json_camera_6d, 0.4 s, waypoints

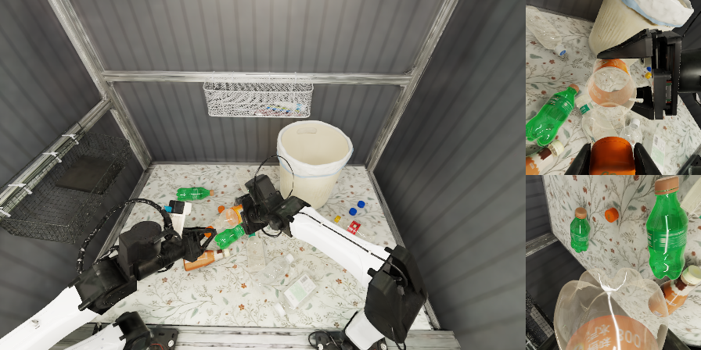R -72 124 704, -57 17 80, 30 95 1, 59. L -153 160 605, 63 -21 74, 76 -4 -65, 29. Camera 809, -1 -68 -74
{"right": {"position": [-0.072, 0.124, 0.704], "rotation": [0.765, -0.249, 0.594, 0.300, 0.954, 0.013], "gripper": 0.059}, "left": {"position": [-0.153, 0.160, 0.605], "rotation": [-0.163, -0.978, -0.133, 0.756, -0.037, -0.654], "gripper": 0.029}}

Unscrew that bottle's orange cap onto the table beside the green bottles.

{"right": {"position": [-0.070, 0.127, 0.704], "rotation": [0.764, -0.255, 0.592, 0.312, 0.950, 0.007], "gripper": 0.019}, "left": {"position": [-0.165, 0.162, 0.591], "rotation": [-0.168, -0.978, -0.125, 0.761, -0.048, -0.647], "gripper": 0.000}}
